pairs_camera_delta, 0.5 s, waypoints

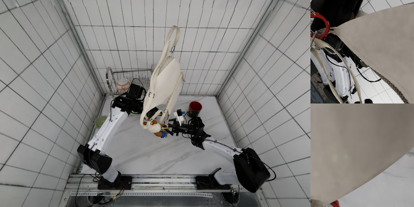R 62 132 748, -97 -16 20, 24 -31 92, 65. L 38 59 644, 92 32 25, 31 -95 9, 2. Camera 900, 1 -63 -77

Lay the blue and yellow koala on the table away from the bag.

R: position x=+0 y=+1 z=+1 grip=-16 | L: position x=-1 y=+1 z=-1 rotation rx=-0.5 ry=-0.2 rz=+0.1 grip=-2
